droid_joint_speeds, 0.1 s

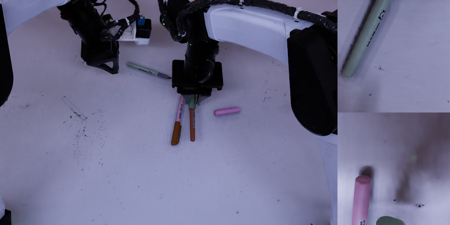R joints 36 127 101 -64 -3 36, 339 -44 42, -3 5 -100, 0 -100 -5, 16. L joints -17 123 101 -60 15 66, 416 136 77, 6 -27 -96, -99 -10 -4, 43. Camera -109 1 695, 53 1 -85, 2 -100 0

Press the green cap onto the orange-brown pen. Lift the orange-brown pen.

[0.00, 0.06, 0.00, 0.03, 0.01, 0.00, 1.00, 0.01, 0.18, 0.31, -0.21, -0.08, 0.60, 0.53]
